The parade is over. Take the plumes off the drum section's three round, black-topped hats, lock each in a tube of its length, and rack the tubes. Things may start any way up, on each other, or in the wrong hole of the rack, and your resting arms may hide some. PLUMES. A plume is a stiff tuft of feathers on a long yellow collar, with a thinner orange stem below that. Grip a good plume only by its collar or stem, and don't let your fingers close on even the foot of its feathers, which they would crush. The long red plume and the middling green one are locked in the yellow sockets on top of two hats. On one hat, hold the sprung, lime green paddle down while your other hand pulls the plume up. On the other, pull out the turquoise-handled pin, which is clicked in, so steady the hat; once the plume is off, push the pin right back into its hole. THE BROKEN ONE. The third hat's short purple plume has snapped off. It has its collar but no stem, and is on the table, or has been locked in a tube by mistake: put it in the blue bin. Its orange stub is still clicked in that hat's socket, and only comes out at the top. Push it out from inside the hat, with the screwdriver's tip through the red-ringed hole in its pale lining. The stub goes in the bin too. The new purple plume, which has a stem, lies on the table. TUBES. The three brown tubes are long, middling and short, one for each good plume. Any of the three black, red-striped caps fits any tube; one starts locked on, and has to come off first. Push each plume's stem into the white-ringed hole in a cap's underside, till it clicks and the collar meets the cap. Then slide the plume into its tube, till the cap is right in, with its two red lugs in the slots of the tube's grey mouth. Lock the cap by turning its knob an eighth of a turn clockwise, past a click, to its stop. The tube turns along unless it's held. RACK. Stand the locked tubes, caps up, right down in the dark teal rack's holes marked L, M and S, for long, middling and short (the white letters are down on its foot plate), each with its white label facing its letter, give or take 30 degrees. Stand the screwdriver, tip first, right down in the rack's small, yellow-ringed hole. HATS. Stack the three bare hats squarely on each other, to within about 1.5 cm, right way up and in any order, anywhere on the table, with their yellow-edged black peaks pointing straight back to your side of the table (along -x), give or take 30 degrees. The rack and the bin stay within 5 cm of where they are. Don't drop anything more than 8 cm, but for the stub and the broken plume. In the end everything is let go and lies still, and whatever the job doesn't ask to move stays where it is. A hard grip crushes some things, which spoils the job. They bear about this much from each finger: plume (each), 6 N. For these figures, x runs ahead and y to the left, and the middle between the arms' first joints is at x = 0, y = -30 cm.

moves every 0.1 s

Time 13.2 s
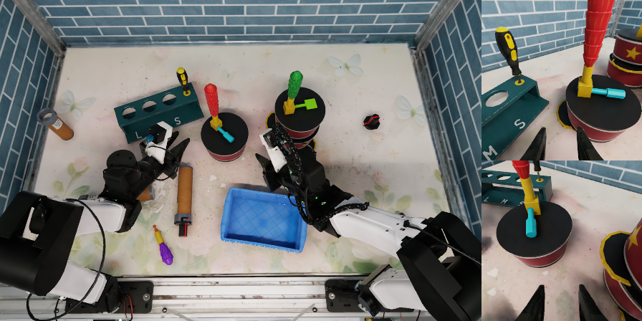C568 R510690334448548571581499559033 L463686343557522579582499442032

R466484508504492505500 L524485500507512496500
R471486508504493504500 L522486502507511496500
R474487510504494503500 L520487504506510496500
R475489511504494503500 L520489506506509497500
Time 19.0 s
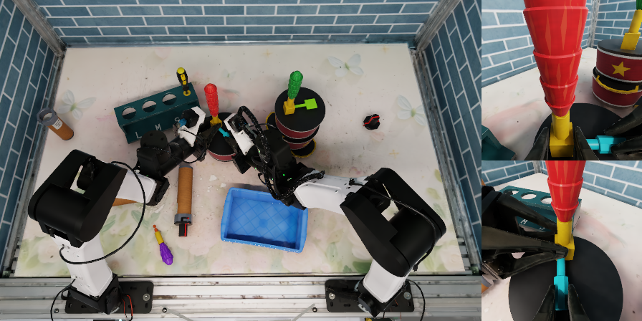C568 R489691345436541565571500571013 L482688354570513571571501430027

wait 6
R504501498
R506501496
R506501496
R508501495
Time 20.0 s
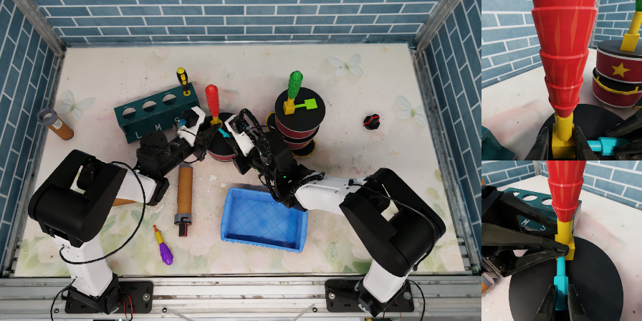C568 R490691344435539565571499571013 L482687354570513571571501430027

R510502494
R510502494
R510502494497500498490
R510502494497500498490 L498501501
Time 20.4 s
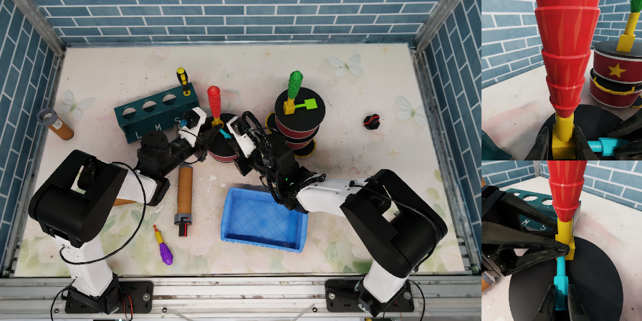C568 R490691343435538566571499571013 L483687354571512570570501429027

R510502494497500498490 L498501501
R509502495497500498490
R507502496497500498490 L498501501
R507502496497500498490 L497501502
R507502496497500498490 L497501502
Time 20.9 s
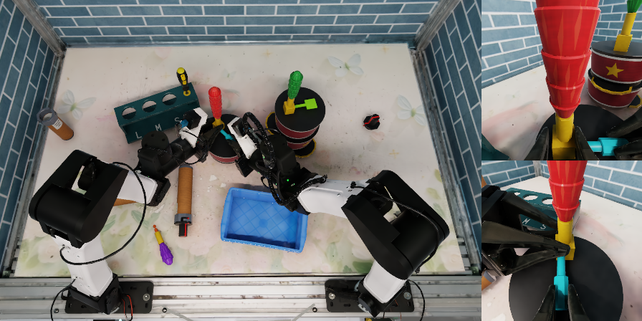C568 R491691343435538566571499571013 L484687353572512569569501428027

R507502496497500498490 L497501501
R506502496497500498490 L497501502
R504502497 L496501503
R502501499 L496500502
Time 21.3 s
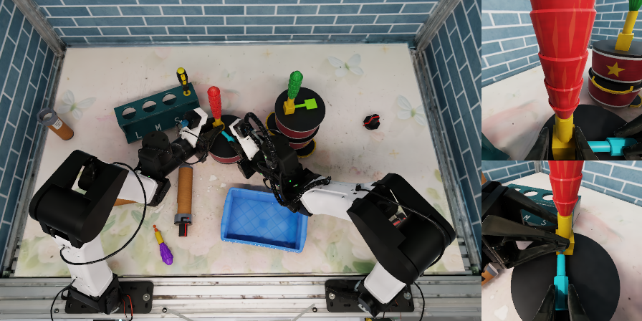C568 R492692341435541564571500571013 L483687354571513570570501429027

L498499501
hold
L501500498
L501500498
L501500498
L501500498
L501500498
L501500499
L501500499
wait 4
R501500500
R502499499
R504499497
R505499496
R505499496
R504499496
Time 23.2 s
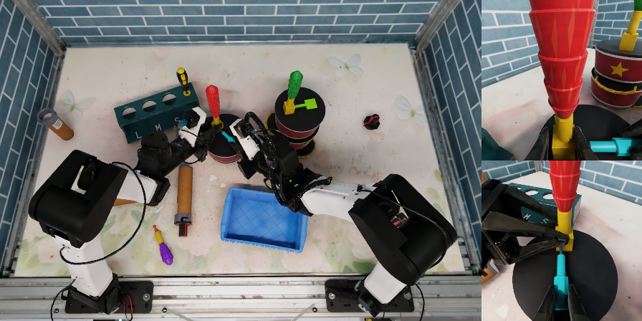C568 R493692341435541564570500571013 L483687354570513570571501429027

R504499496
R504499496
R503499497
R501499499
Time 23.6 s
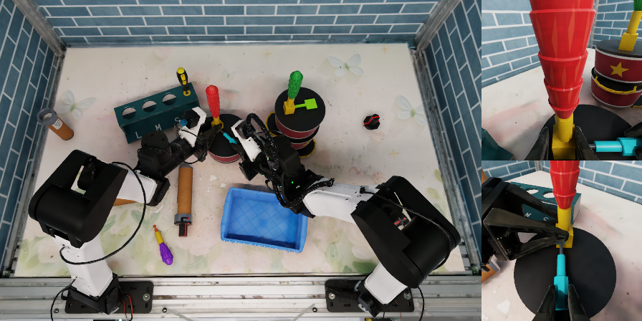C568 R494692340435542564570500571013 L483687354570513570571501429027

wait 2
L502495499499501500500
L504490499
L504489499
L504485500
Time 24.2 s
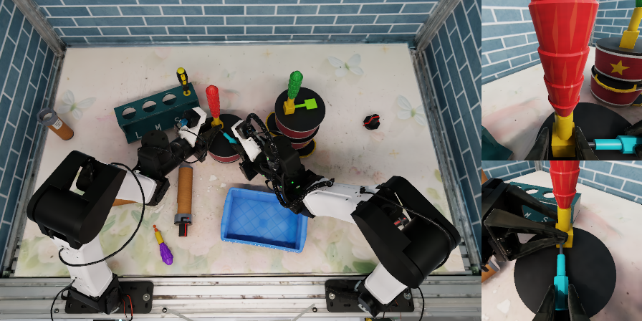C568 R494692340435542564570500571013 L483688354570515570571500429027

L505485500
L505486500
L505487500
L505486500
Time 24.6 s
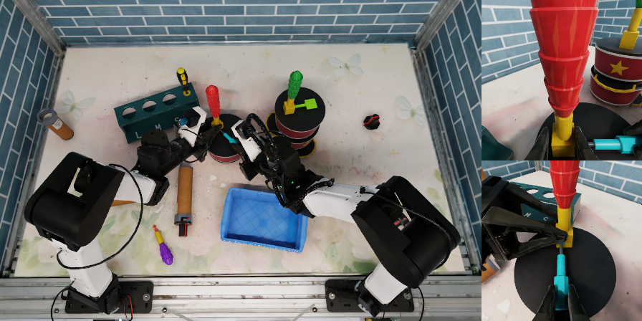C568 R494692340435542564570500571013 L483688354570516570571500429027

L505486501
L505486501
L504487501
L502491502
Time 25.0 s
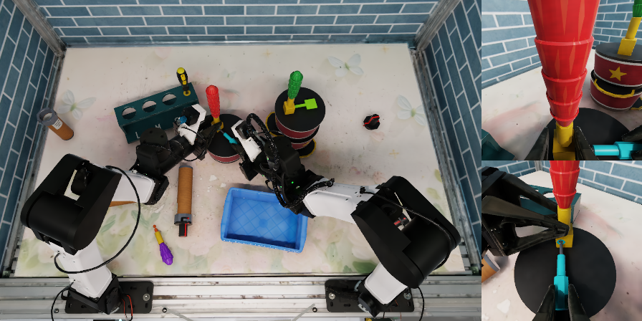C568 R494692340435542564570500571013 L483685354570514570571500429027

L502496501
hold
hold
hold
